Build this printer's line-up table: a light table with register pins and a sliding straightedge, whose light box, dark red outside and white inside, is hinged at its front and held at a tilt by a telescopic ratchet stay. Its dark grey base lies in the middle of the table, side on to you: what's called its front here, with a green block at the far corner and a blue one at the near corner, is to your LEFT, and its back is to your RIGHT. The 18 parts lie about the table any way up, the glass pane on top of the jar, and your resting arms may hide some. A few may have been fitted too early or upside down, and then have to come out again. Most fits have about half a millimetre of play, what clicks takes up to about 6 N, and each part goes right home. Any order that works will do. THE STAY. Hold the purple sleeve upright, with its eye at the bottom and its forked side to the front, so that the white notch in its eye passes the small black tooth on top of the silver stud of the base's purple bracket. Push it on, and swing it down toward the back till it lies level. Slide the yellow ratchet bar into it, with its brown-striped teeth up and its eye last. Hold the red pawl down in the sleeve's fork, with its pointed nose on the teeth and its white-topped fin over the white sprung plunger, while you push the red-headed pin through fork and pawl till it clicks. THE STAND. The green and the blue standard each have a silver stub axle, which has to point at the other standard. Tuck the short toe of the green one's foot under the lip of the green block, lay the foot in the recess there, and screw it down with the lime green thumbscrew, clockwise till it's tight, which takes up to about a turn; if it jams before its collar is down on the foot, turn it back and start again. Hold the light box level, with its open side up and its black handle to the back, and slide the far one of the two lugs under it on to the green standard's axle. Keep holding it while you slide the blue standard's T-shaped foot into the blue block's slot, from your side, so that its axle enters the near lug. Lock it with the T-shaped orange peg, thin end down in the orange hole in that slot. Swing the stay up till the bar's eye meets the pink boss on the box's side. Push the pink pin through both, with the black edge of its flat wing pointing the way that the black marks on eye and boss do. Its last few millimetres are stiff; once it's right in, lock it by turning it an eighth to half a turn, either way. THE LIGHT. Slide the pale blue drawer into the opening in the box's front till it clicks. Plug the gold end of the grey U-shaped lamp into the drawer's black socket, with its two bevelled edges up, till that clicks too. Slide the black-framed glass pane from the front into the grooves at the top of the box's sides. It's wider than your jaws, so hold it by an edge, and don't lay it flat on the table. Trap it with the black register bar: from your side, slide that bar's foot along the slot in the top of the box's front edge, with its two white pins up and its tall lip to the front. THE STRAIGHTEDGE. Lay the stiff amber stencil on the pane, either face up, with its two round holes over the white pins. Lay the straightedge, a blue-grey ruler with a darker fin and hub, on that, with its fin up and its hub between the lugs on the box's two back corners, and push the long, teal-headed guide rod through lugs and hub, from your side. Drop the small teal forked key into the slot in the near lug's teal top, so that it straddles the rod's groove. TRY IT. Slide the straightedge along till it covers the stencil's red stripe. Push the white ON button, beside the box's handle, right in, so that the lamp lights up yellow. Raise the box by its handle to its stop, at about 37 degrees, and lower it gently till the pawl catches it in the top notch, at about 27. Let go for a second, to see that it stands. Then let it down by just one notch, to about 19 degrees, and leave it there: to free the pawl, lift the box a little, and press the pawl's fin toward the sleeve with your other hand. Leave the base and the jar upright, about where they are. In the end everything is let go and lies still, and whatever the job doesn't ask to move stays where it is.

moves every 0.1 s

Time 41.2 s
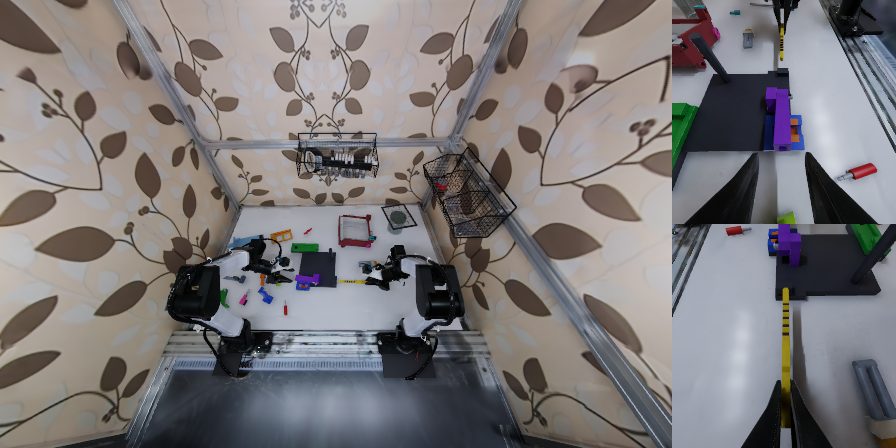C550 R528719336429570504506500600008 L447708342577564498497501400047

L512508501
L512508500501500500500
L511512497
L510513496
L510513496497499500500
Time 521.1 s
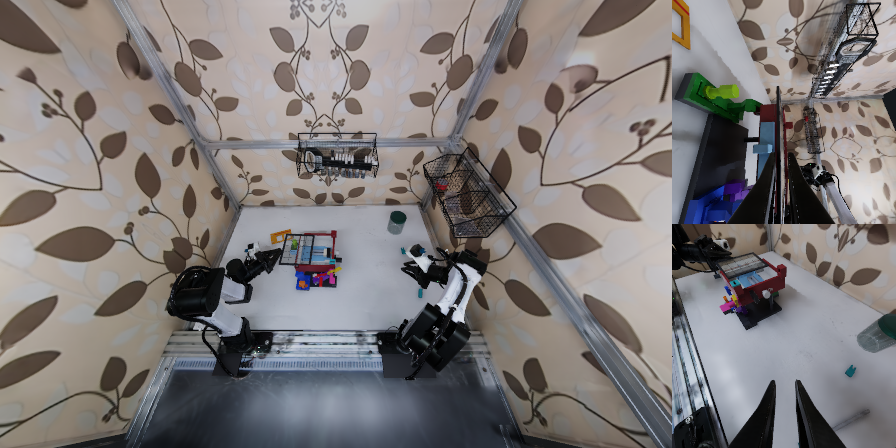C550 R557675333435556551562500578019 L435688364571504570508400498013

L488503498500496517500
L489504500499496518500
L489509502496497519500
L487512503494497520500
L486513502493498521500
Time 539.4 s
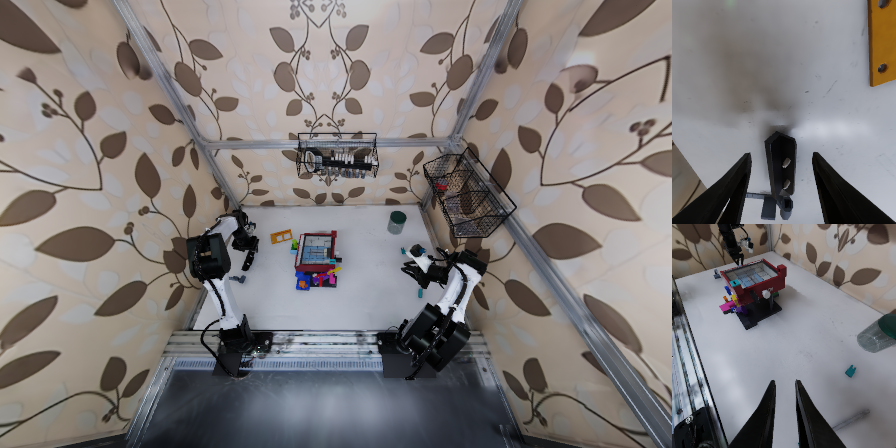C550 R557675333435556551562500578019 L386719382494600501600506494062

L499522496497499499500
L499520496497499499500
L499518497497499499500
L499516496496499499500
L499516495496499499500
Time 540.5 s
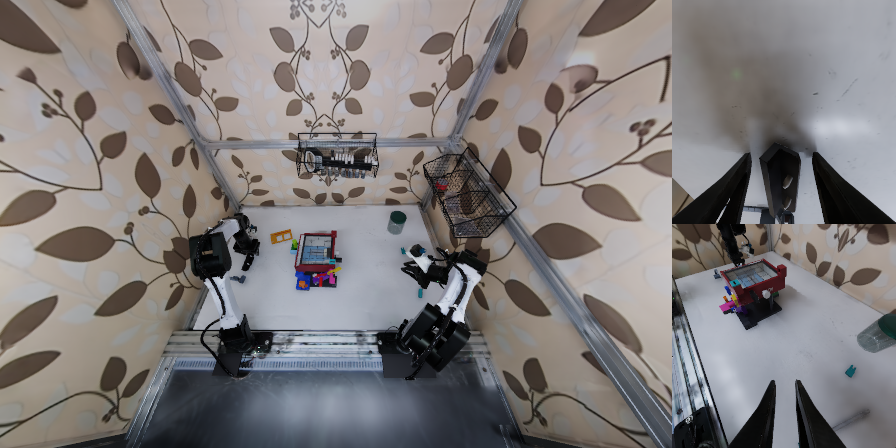C550 R557675333435556551562500578019 L386725381495600499600505494062

hold
hold
L501499501500500500460
L501499501501500500460
L500499501501500500460
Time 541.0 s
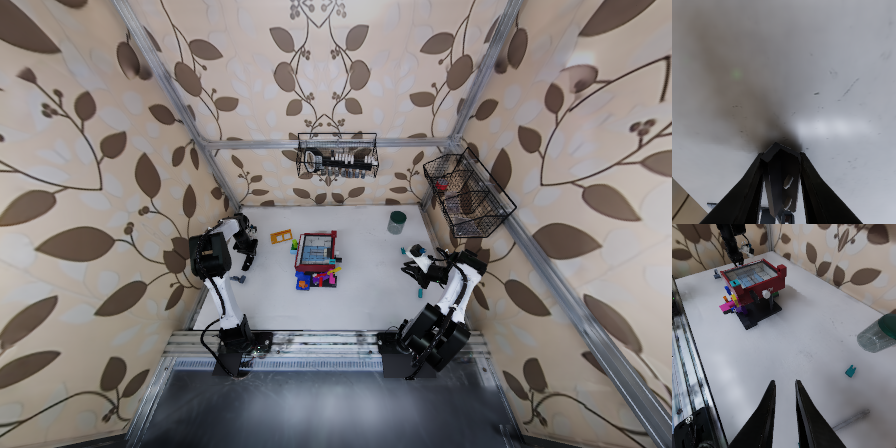C550 R557675333435556551562500578019 L386725381495600498600505494035

L500499501501500500467
L500499500500500500467
L501499500500500500467
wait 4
R492486499492497498508 L500486500
R485473498484494496508 L500473500
R478456498484493487505 L509455500503498499490
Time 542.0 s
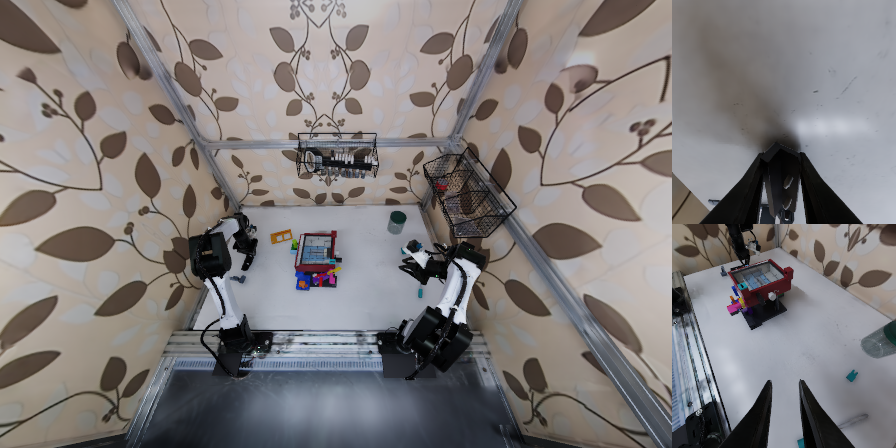C550 R554669334435561544556501583027 L386723381495600498600505494035

R476452496486495480500 L518439498505497498490
R475453493491500478500 L537428493508495496490
R478455493495504477500 L554423491510493492490
R481457496503510481500 L566425488510492489490
R482458500511512484500 L569430486509490487490
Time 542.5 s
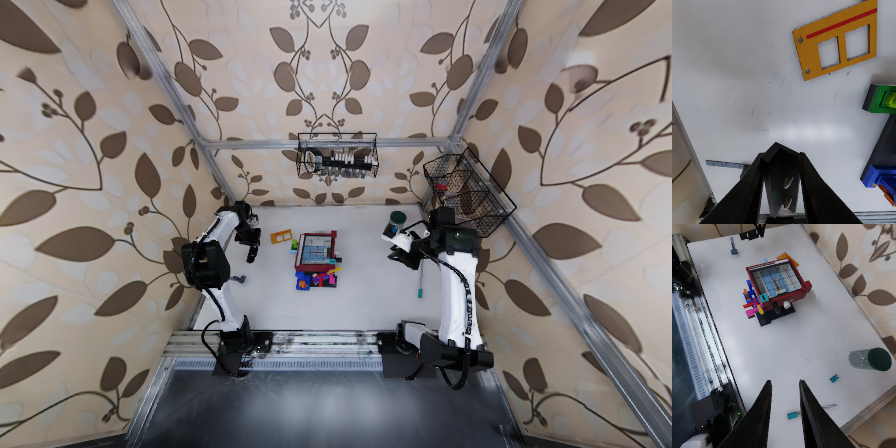C550 R539648331448577537545488589028 L401699380500600509600500501035

R486462504522515491500 L568434485508489485490
R488461511532517498500 L569437484507488483490
R487459517523518501500 L571440483506488481490
R481456521510519503500 L574442482505489480490
R475456527501520503500 L577447481503489478490
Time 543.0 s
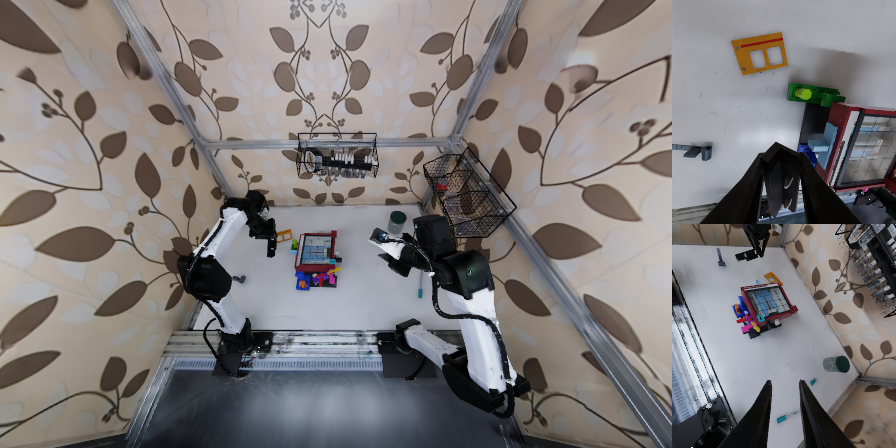C550 R528633327453568556549467581028 L429679375517597518598481510035

R473468527494523503500 L579450481501489477490
R474481519494525501500 L582457481499489475490
R476484513496527501500 L584462481497490474490
R474494510501530500500 L585468482495491473490
R473499511506532501500 L586470485495491472490
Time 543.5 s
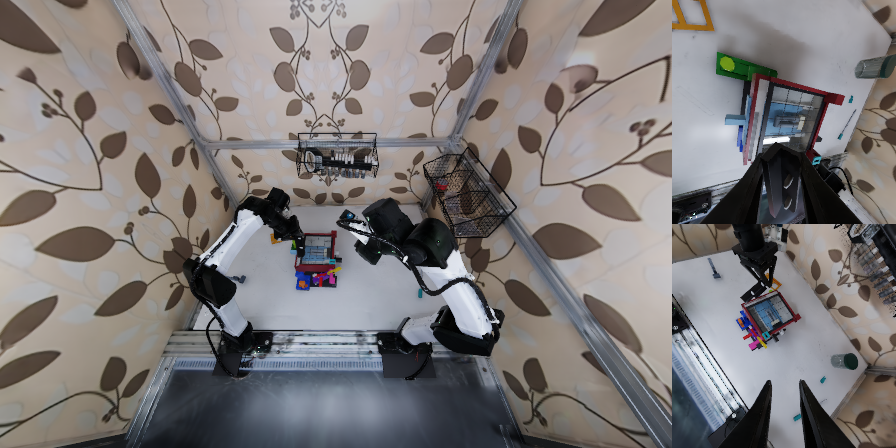C550 R510629329464575555560474575028 L461669367540590515588457521035

R467517514513535502500 L577474490495493475490
R462526519520538503500 L569478494494494477490
R460534522528536502500 L545483501496496483490
R457530525535534503500 L527488505498497489490
R465521524534525491500 L514489505501498493490
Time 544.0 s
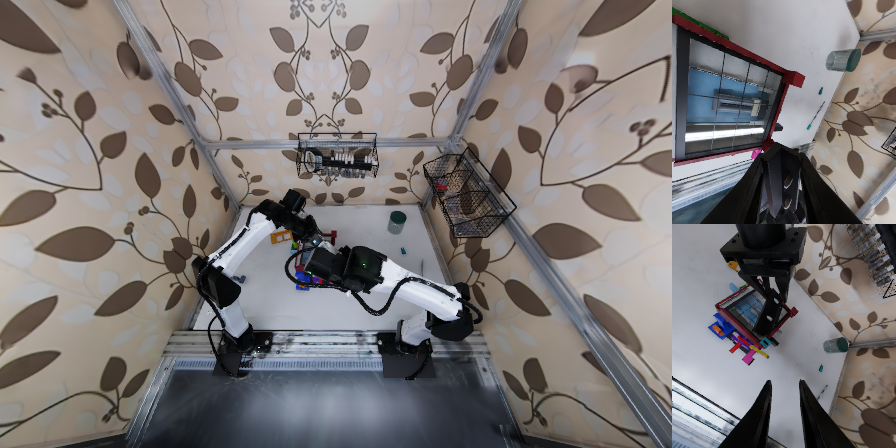C550 R495649329493567574572452550028 L479666363555583511577445531035

R472512521531517478500 L510488505502500494490
R477511518532508468500 L509488504503501495490
R480512514533501462500 L509489504503501495490
R484510510532494465500 L507491504503501496490
R484510509529490469500 L505495502502501498490
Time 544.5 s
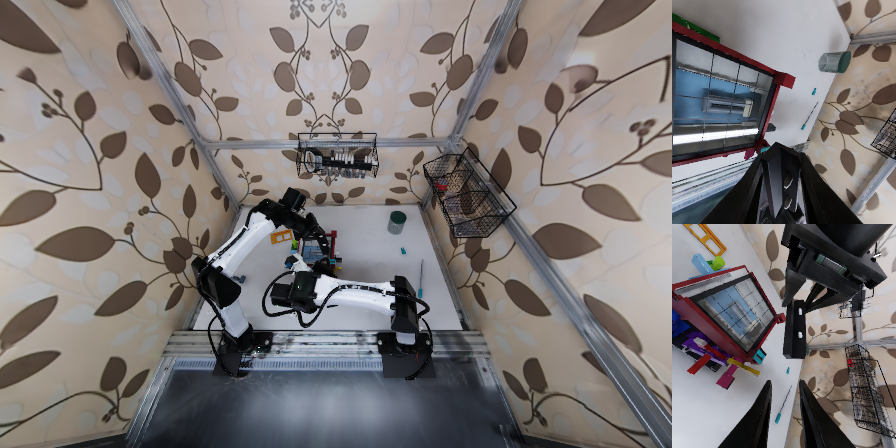C550 R485664333519540590543414529028 L481663365558580513575441530035

R489500508522492481500 L503498501
R489490507517494492500 L502499500
R490486506513497498500
R492489505511498499500 L501502499
R493491504509498499500
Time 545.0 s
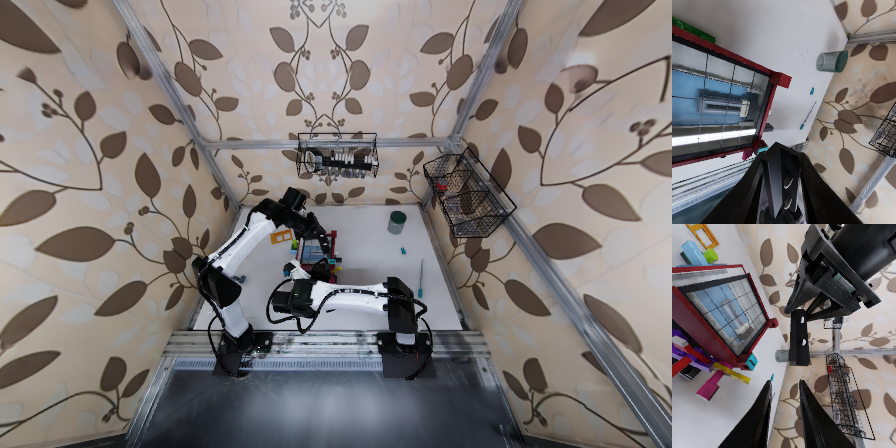C550 R484664334518528594532408522028 L482662365559580513574440530035

R494493503508498499500
R494494503507499499500
R496496502505499499500
R498498501503500499500
R499498500
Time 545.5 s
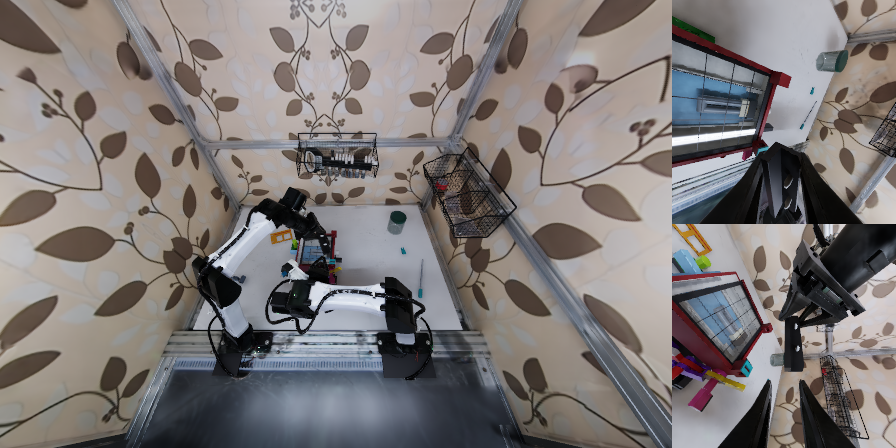C550 R483663335517522596530406516028 L482662365559580513574440529035

hold
hold
hold
R501498500
hold
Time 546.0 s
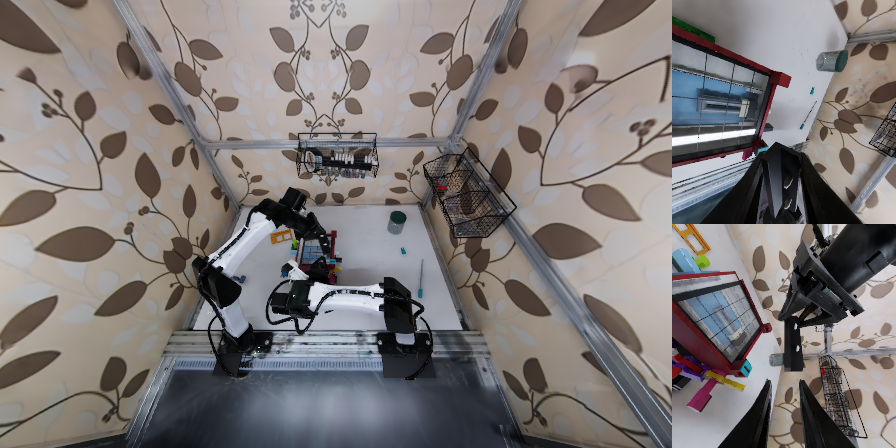C550 R483663335517521596530406516028 L482662365559580513574440529035

hold
hold
hold
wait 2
R502502508499500501506
R503503515499501501506
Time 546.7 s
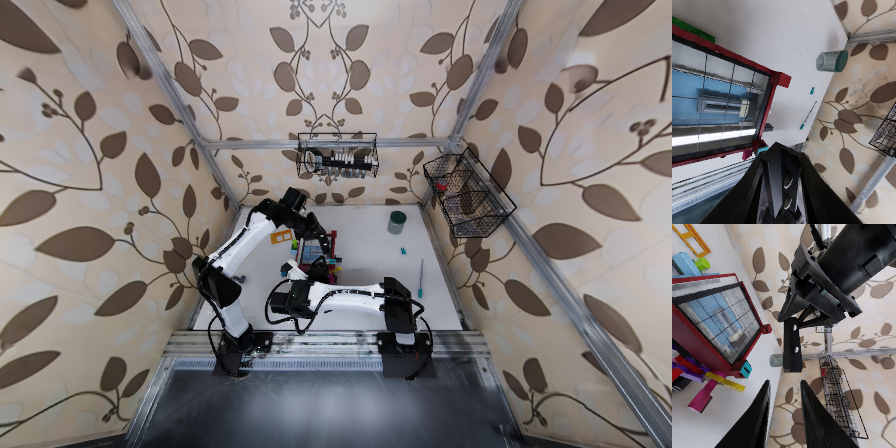C550 R482663335517521596530406516032 L482662365559580513575440529035

R503503515
R505499515
R505498513
R506497509
R506498510
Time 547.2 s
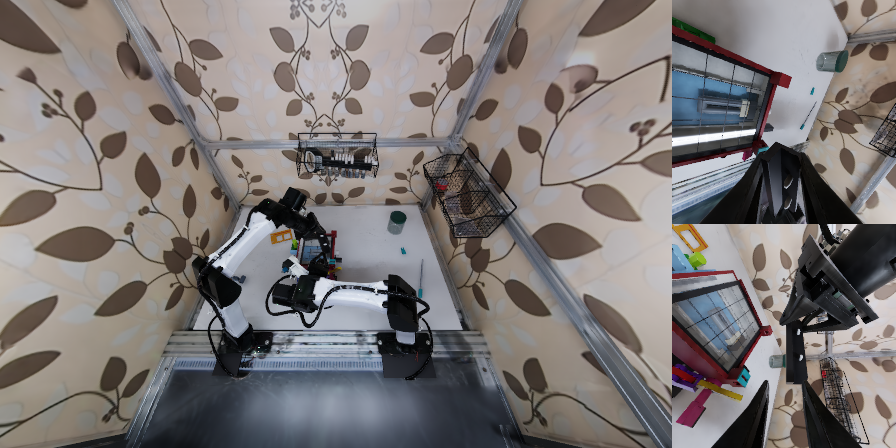C550 R483664340518522596529406516033 L482663365559580514575440529035

R505498510
R505499510
R505499511
R505499510
R505499510
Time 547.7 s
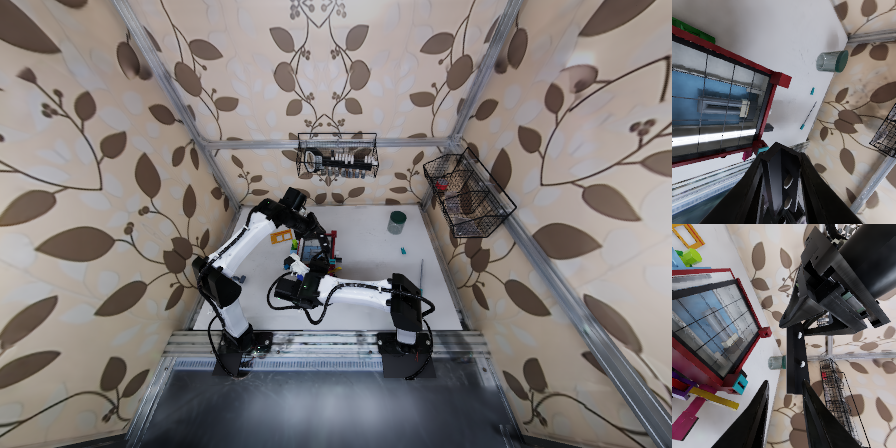C550 R483665343518521596528405516033 L482663365559580514575440529035

R504498508
R504497505500500503500
R504497503500500503500
R505497502
R505497502
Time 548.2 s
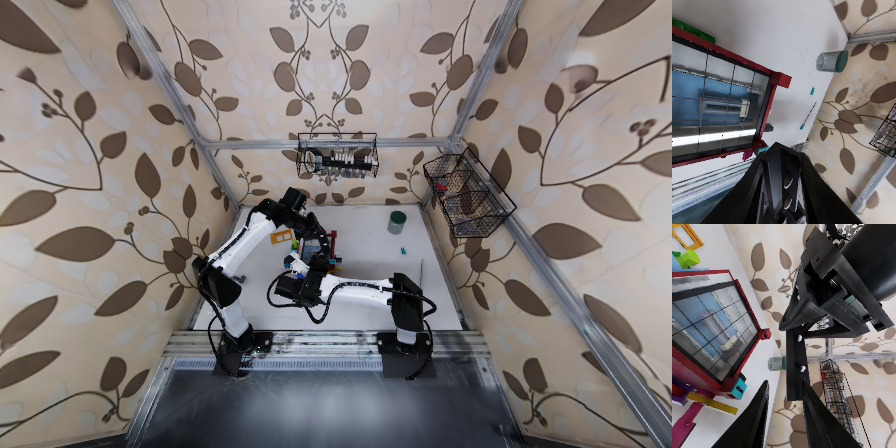C550 R483665344518521596528405515033 L482663365559580514575440529035

R505497502
R504497502
R503499501
hold
hold
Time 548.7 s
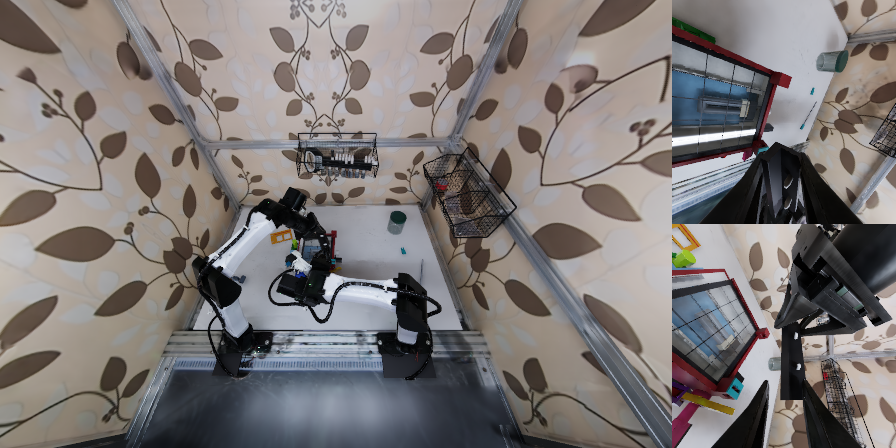C550 R484664344518521596530406515033 L482663365559580514575440529035

hold
hold
hold
R500500500500500500467
R500500500500500500467
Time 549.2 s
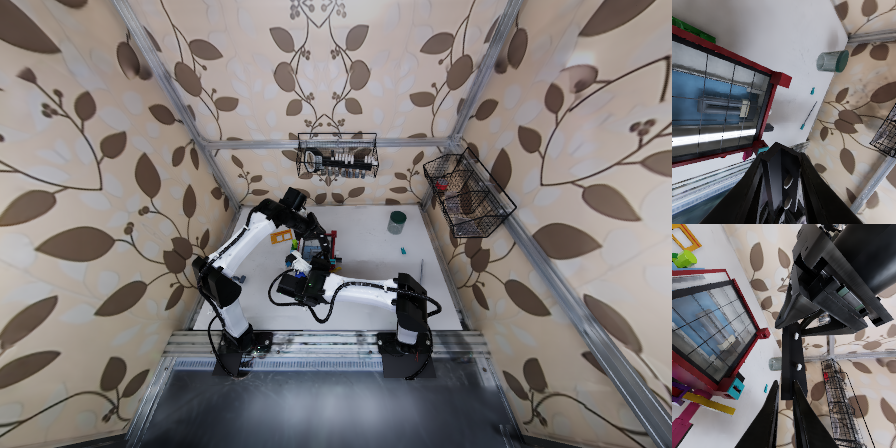C550 R484665344517522596530406516011 L482663365559580514575440529035

R500500500500500500487
R500500500500500500493
R500500500500500500493
R500500500500500500493
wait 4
L500500500500500500518
L500500499500500500518
L500500499500500500516
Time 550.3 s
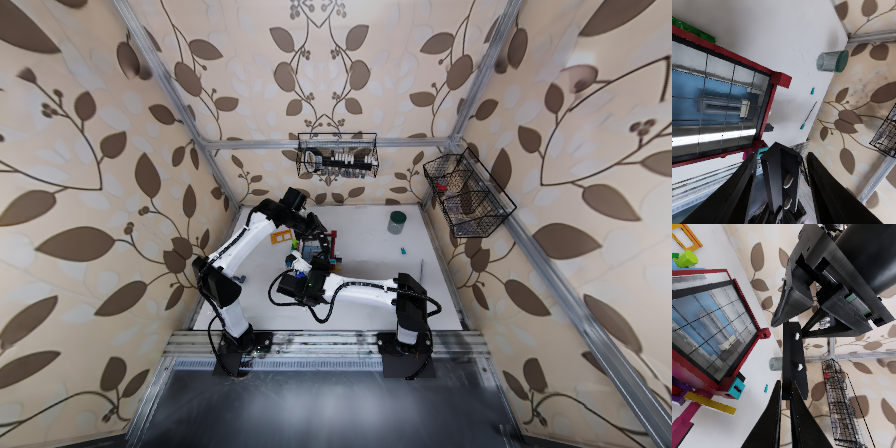C550 R484665344517522596530406516008 L482663365559580513575440529051

hold
L494491498
L487481496
R490504495500501510493 L475473493502502500500
R480509489499501521493 L466466490504504500500
R465516482497504535493 L450478483511511501500
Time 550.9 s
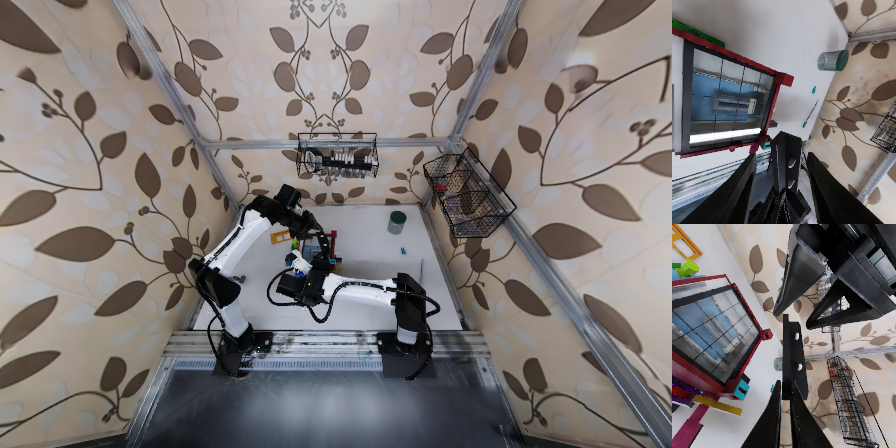C550 R482665344517524596541410516008 L476659364557581513577441527051

R452523475495505545493 L440488475517519502500
R447529470494509550493 L432499468525526502500
R450532469492512552493 L432505470530530502500
R452531470491516553493 L434510473535532502500
R454530469490519553493 L437509477540534502500
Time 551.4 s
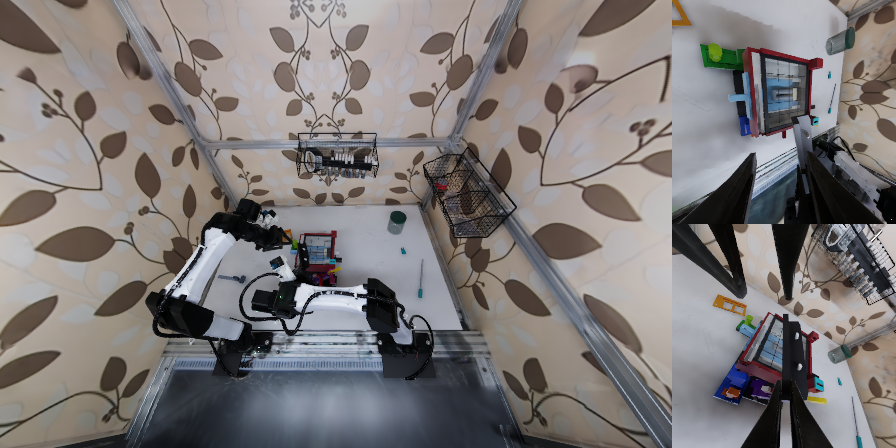C550 R460673334506538592587453514008 L446664352557580519582443492051

R457531471490520549493 L442507480543533502500
R461533472489521545493 L448505481544531503500
R476535482492516531493 L455503482543528504500
R488536491494512518493 L459503483542526505500
R497527496497507508493 L462502484540523507500
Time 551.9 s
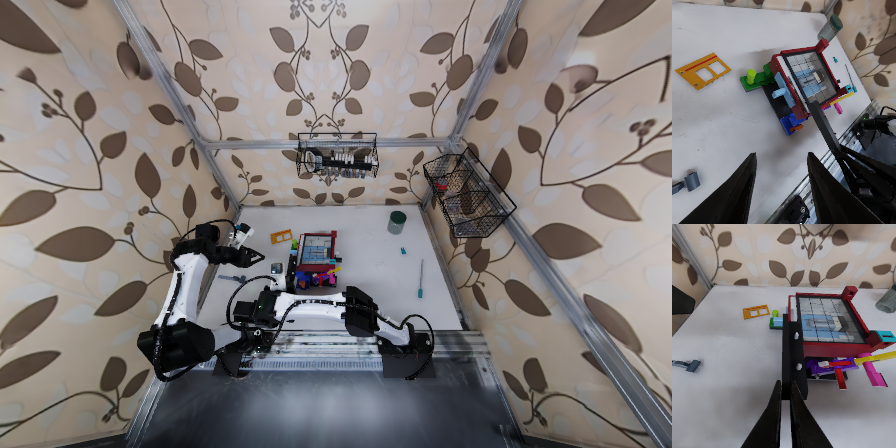C550 R447680328502550587600499498008 L421670345559571539578463449051

R498520497498504503493 L464503482539521508500
R499516498 L468502481537519509500
R499515499 L471501481536517510500
R499514499500500497493 L487496487527514507500
R499514498500500496493 L501493492518511503500
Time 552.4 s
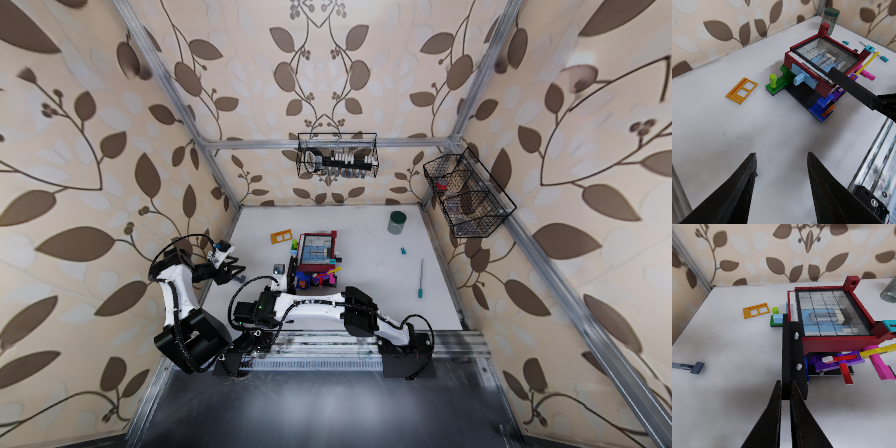C550 R447682327503551586600503495008 L404674340555563555572497431051

R499512498500500496493 L509491496510509499500
R500508499 L508492497506505496500
L508492497503502495500
R501496499 L507493498502501494500
R501496499 L506494498501500494500
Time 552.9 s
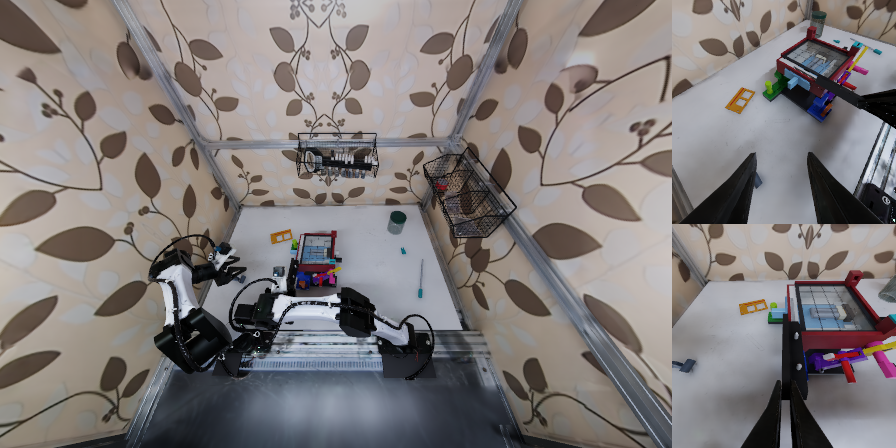C550 R447686327505551586600500495008 L406673339559559555567503426051

R501496499 L504496499500499496500
R500496499 L501498499
R499496499
R499496499
R499496499
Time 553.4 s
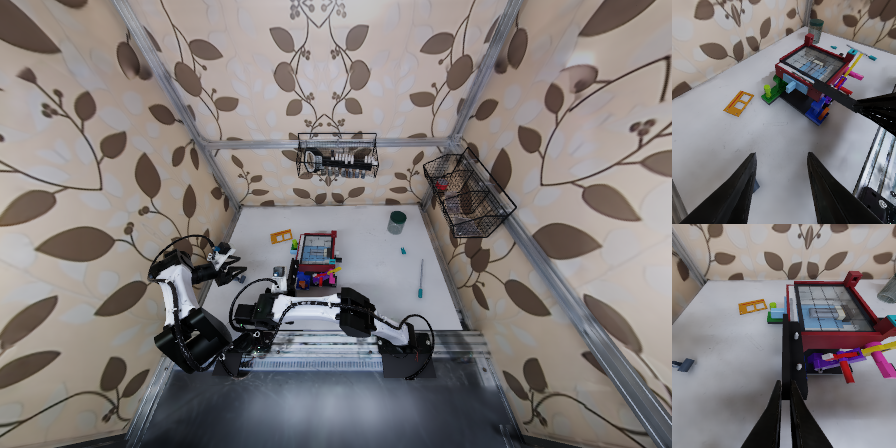C550 R447686327505551586600499495008 L407672339560557556567501426051

R499496500
R499497500
R499497500
R500497500
R500498500
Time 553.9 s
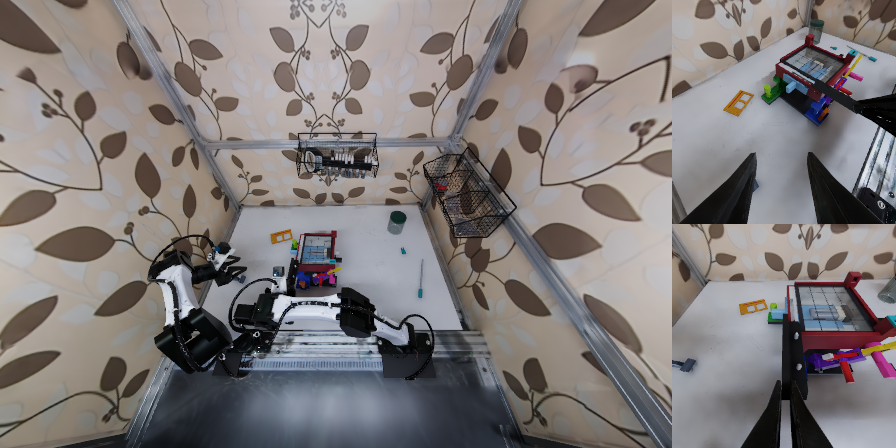C550 R447685327504551586600500495008 L407672339560557556568501426051

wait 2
R500501500
R501504499
R501506500500499499493
R501508501
R501507502
R501505503
R501503503
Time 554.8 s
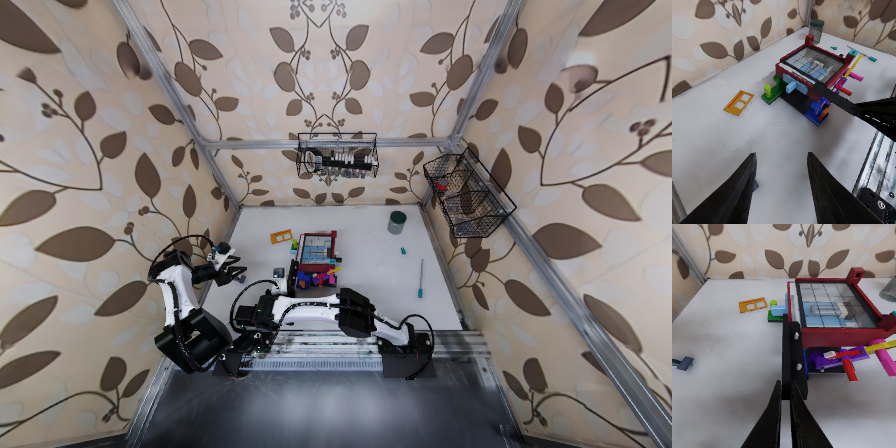C550 R447688327504551586600499495008 L407672339560557556568501426051

R501502503
R502500503
R502500502
R503500502
R503500503
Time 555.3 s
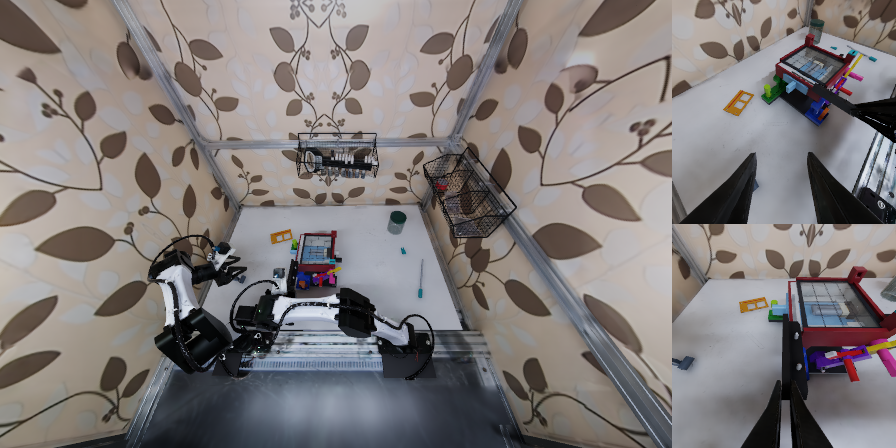C550 R446688327504551586600500496008 L407672339560557556568501426051

R502500502
R502500502
hold
hold
hold
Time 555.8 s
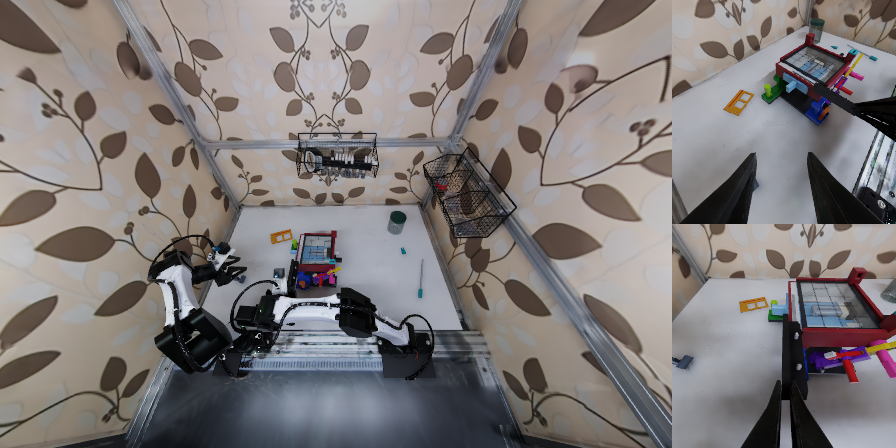C550 R447688327504551586600499496008 L407672339560558556568501426051

hold
R501500503
R501500505501501500493
R501500506
R500500507
R500500507
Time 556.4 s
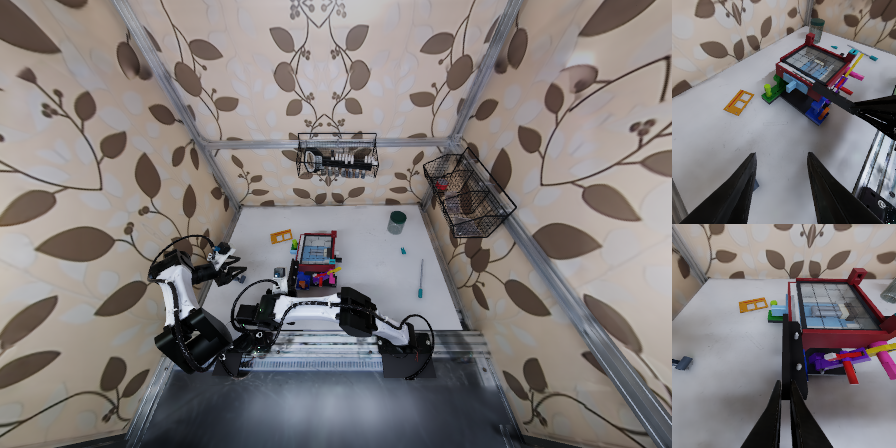C550 R447688328504551586600499496008 L407672339560558556568501426051

R500500507
R500500505
R500500504
R500500504
R500500503
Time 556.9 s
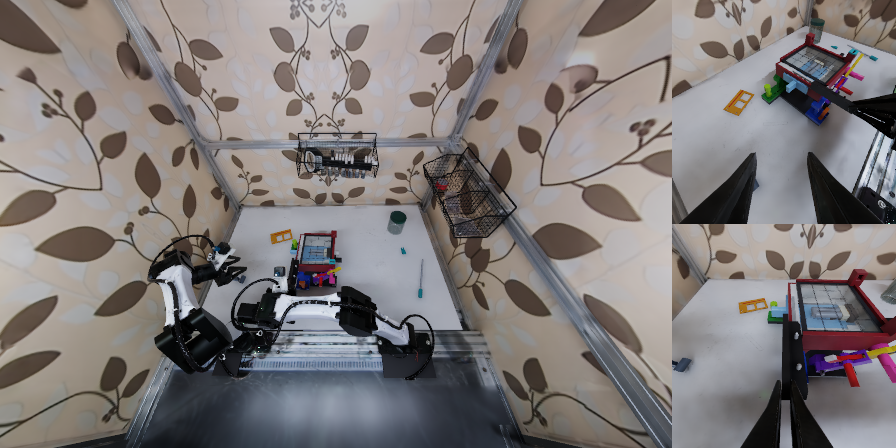C550 R447688329504550586600499496008 L407672339560558556568501426051

R500500503
R500500503
R500500503
R500500502
hold
hold
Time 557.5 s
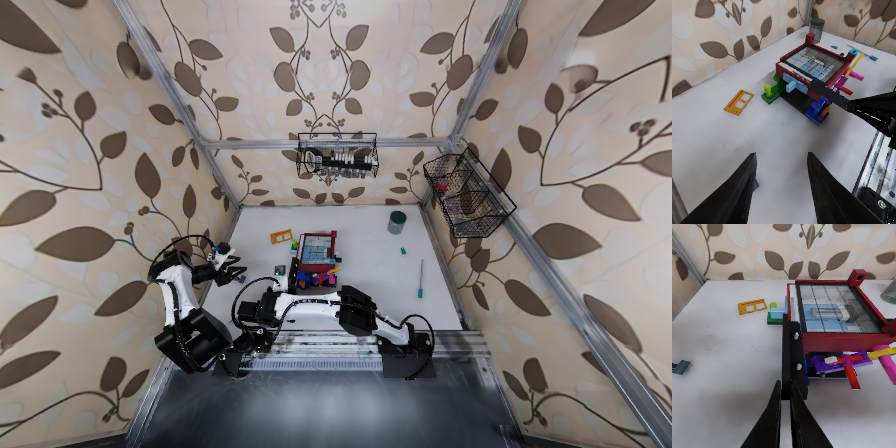C550 R447688330504550586600499496008 L407672339560558556568501426051

hold
R500500502
R500499505
R501499507
R501499509
R501498510
R501498509
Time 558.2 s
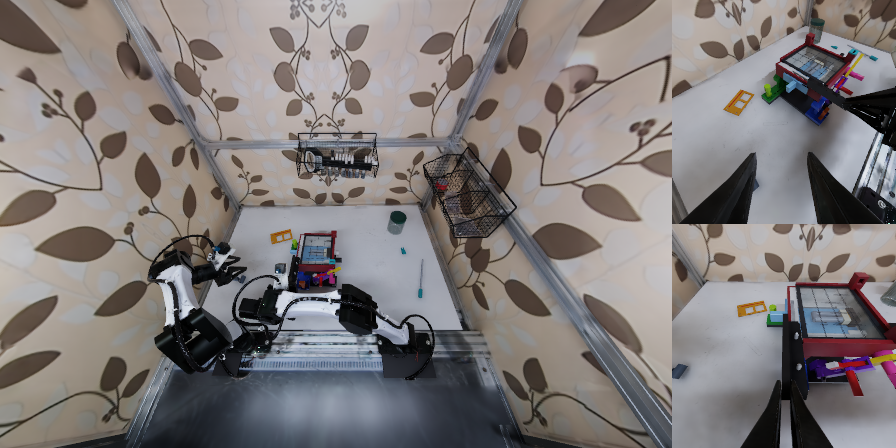C550 R447688332505549587600498496008 L407672339560558556568501426051

R501498509
R501498510
R501498512
R502498514
R502499517
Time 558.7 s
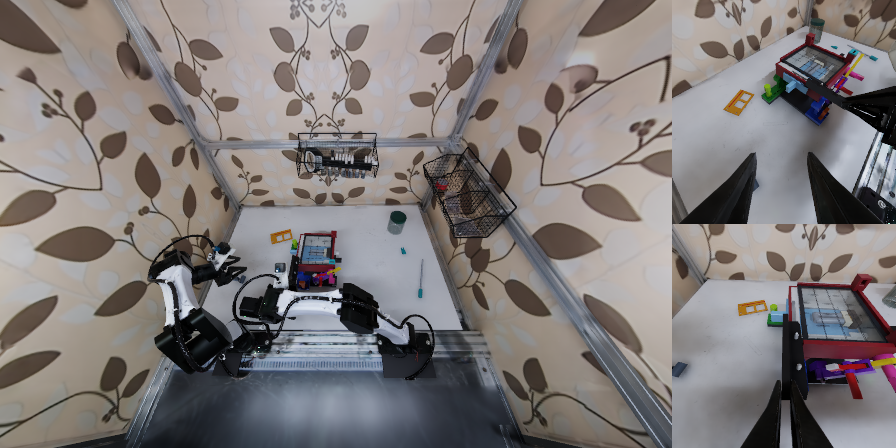C550 R447688332503550586600497498008 L407672339560558556568501426051

R502499518
R502499521501502501493
R500500500500500500493
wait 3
R501499505501502501493
R501499507502504502493
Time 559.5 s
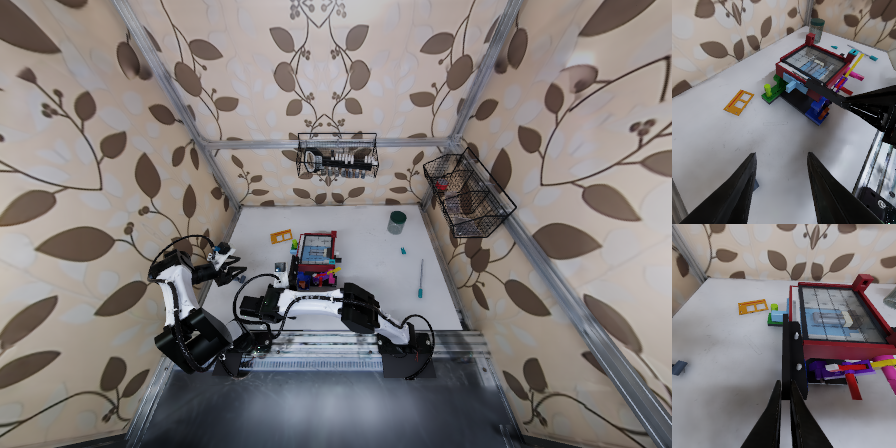C550 R447688332503551586600497498008 L407672339560558556568501426051

R501499509502504503493
R501498511502504503493
R501499513502503502493
R501499513502502501493
R501499513
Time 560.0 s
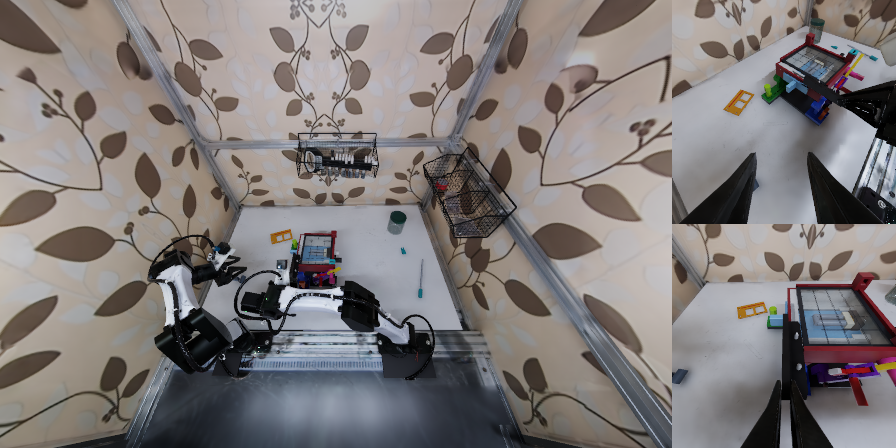C550 R447688335504551586600501496008 L407672339560558556568501426051

R501499512
R501499510
R501499510
R502499511
R502499511
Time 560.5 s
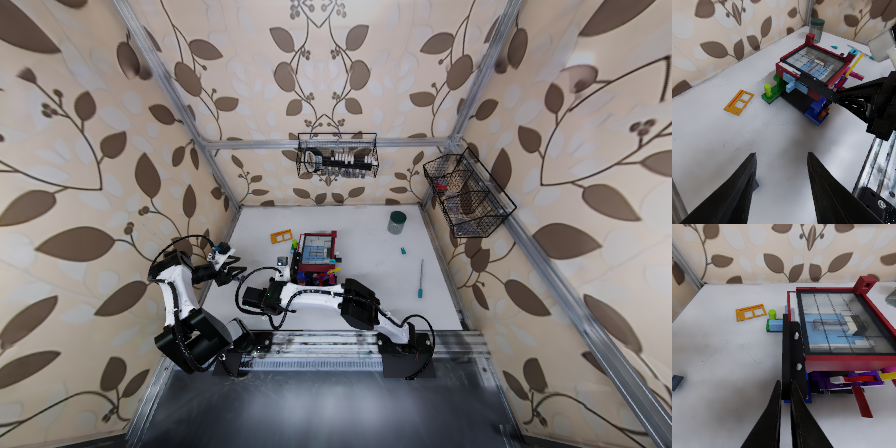C550 R447688339504550586600500495008 L407672339560558556568501426051

R502499511
R502499510
R502499511
R502499514
R502499517
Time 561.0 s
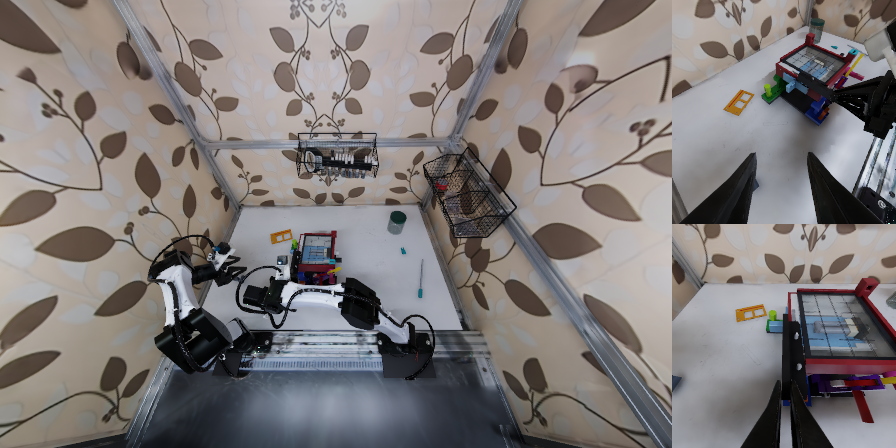C550 R447688339504550586600499496008 L407672339560558556568501426051

R502499518
R502499521
R502499524
R502499525
R500500500500500500493
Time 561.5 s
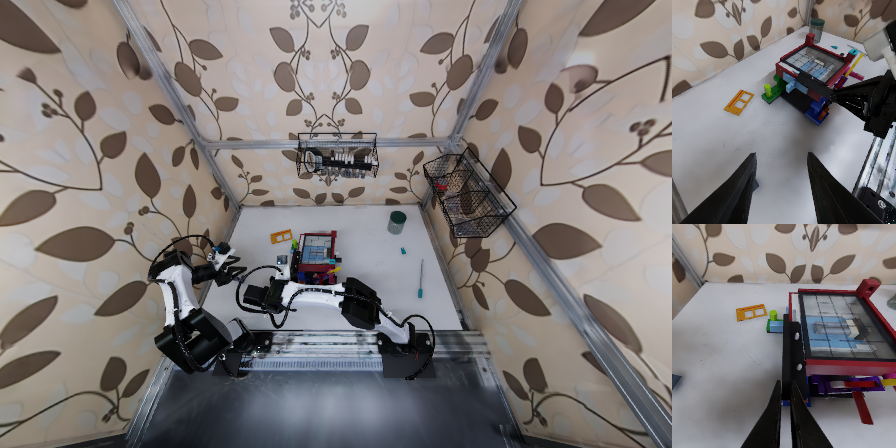C550 R447688339503551586600498497008 L407672339560558556568501426051

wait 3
R502498505502502500493
R504497509503504501493
R504498509505503501493
R503499509508503501493
R504498508505501500493
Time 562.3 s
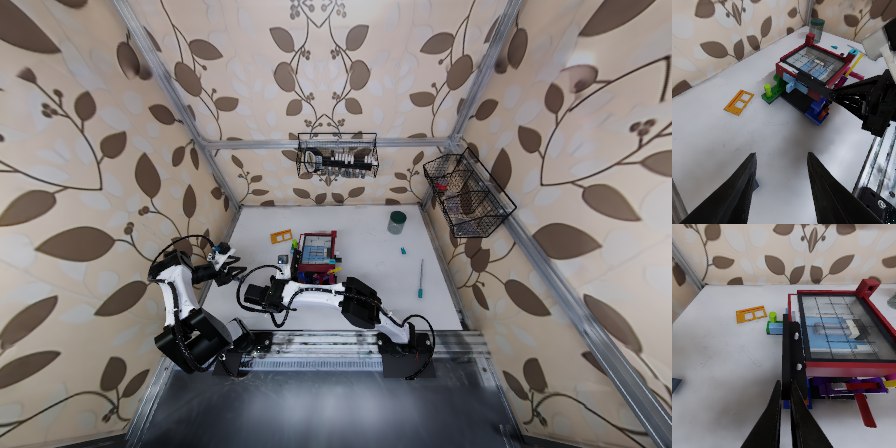C550 R448688340503550587600500496008 L407672339560558556568501426051

R504497508501500499493
R503496509499502499493
R502494510496504499493
R501496510499505499493
R500499509504505499493
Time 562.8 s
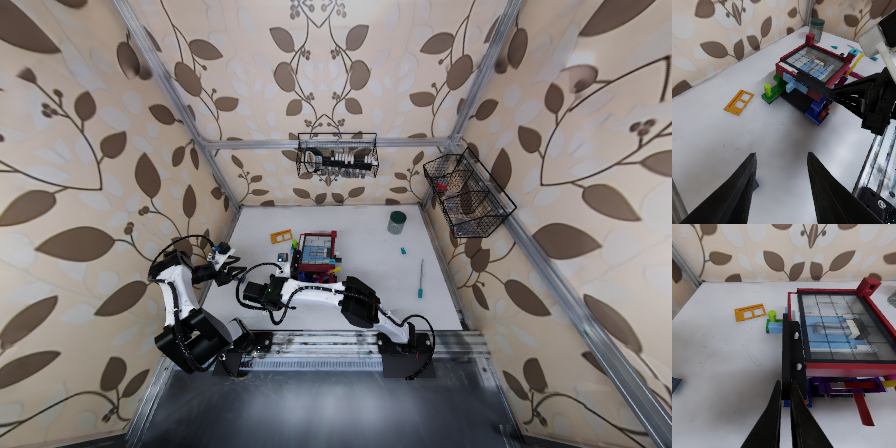C550 R447688341504552585600499495008 L407672339560558556568501426051

R503500509508503499493
R504501509510500499493
R505499509507499499493
R504496508501498499492
R502496509498501499493
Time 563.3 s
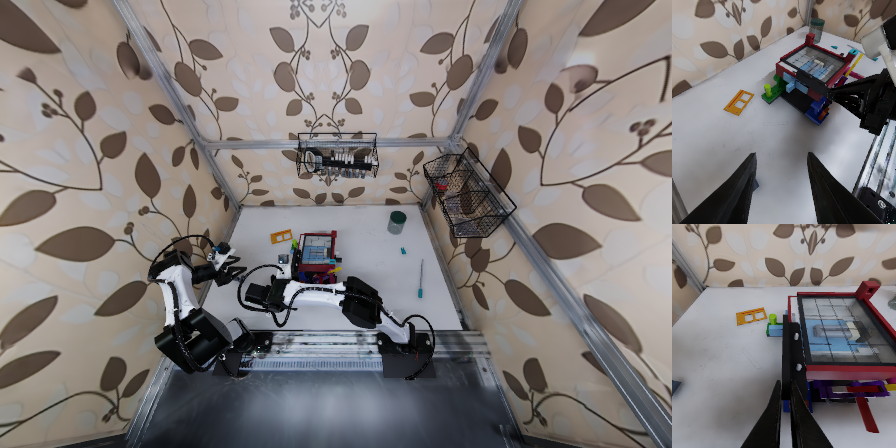C550 R448688341503549587600500497008 L407672339560558556568501426051

R502495510495503499493
R502496510498503499493
R502498508503503499493
R503499508504502499493
R503499508504502499493
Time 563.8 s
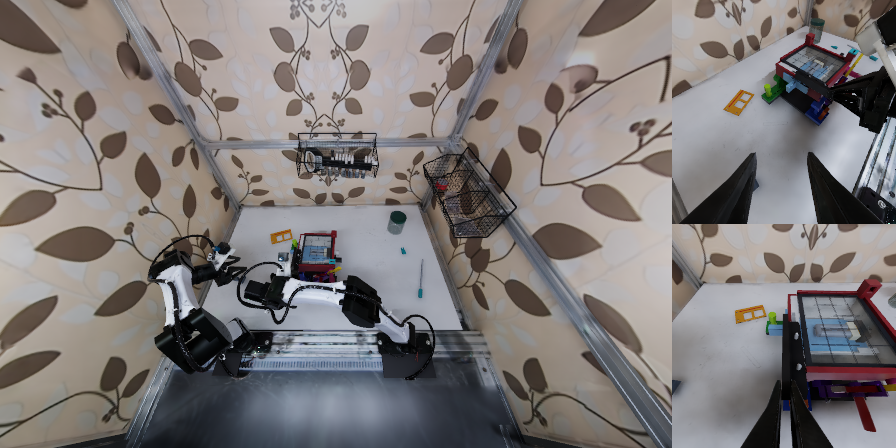C550 R448688342504552586600500496008 L407672339560558556568501426051

R503499508504502499493
R503498508504502499493
R503498508504502499493
R502498506504502499493
R502498504503501498493
